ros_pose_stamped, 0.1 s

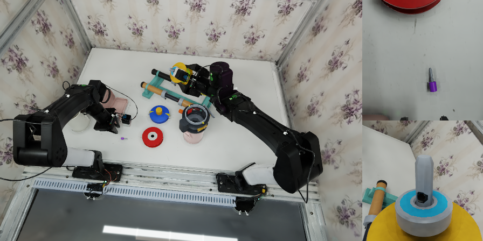R 332 -22 281, 62 74 -25, 67 -35 65, 60. L 179 256 72, -5 -31 -95, -100 6 3, 24. Camera -188 -47 839, 50 3 -87, 9 -100 2
right_pose: {position: {x: 0.3321, y: -0.0219, z: 0.2810}, orientation: {x: -0.547, y: -0.571, z: -0.611, w: 0.041}}
right_gripper: {position: 0.0598}
left_pose: {position: {x: 0.1792, y: 0.2556, z: 0.0720}, orientation: {x: 0.677, y: -0.718, z: 0.098, w: 0.128}}
left_gripper: {position: 0.0244}

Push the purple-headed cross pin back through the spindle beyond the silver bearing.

right_pose: {position: {x: 0.3312, y: -0.0219, z: 0.2794}, orientation: {x: -0.549, y: -0.570, z: -0.609, w: 0.043}}
right_gripper: {position: 0.0487}
left_pose: {position: {x: 0.1733, y: 0.2543, z: 0.0466}, orientation: {x: 0.637, y: -0.756, z: 0.096, w: 0.115}}
left_gripper: {position: 0.0231}
